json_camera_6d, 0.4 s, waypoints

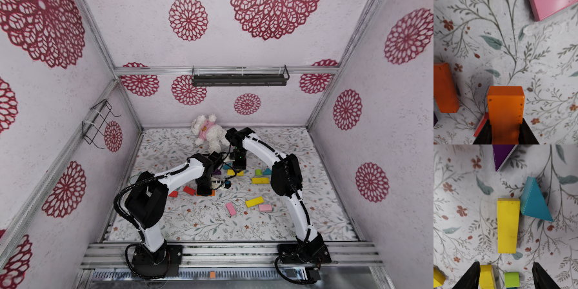R 114 117 956, 0 63 77, 8 -77 63, 54. L -53 228 863, 1 64 77, 0 77 -64, 28. Camera 887, -1 -64 -77
{"right": {"position": [0.114, 0.117, 0.956], "rotation": [-0.997, -0.058, 0.049, 0.077, -0.771, 0.633], "gripper": 0.054}, "left": {"position": [-0.053, 0.228, 0.863], "rotation": [1.000, -0.005, -0.009, -0.002, 0.768, -0.641], "gripper": 0.028}}

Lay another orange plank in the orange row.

{"right": {"position": [0.116, 0.146, 0.994], "rotation": [-0.996, -0.059, 0.063, 0.086, -0.770, 0.632], "gripper": 0.054}, "left": {"position": [-0.050, 0.258, 0.901], "rotation": [1.000, -0.013, -0.003, 0.008, 0.768, -0.641], "gripper": 0.021}}
